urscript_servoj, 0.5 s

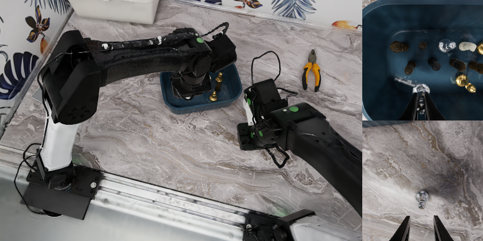R joints 33 77 46 -46 3 11, 219 -172 71, 20 8 -98, 36 -93 0, 31. L joints -47 121 98 -63 -13 -71, 323 27 74, 21 11 -97, 42 -91 -1, 11. Camera -49 -50 722, 39 11 -92, 25 -97 -1
servoj([0.5802, 1.3406, 0.8079, -0.8098, 0.0504, 0.1999]) # right
rq_move(170) # right
servoj([-0.8189, 2.1089, 1.7149, -1.0984, -0.2323, -1.2318]) # left
rq_move(225) # left

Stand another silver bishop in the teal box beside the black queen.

servoj([0.5749, 1.4007, 0.7409, -0.6740, 0.0464, 0.1886]) # right
rq_move(166) # right
servoj([-0.8192, 2.1394, 1.6570, -1.0083, -0.2323, -1.2319]) # left
rq_move(255) # left
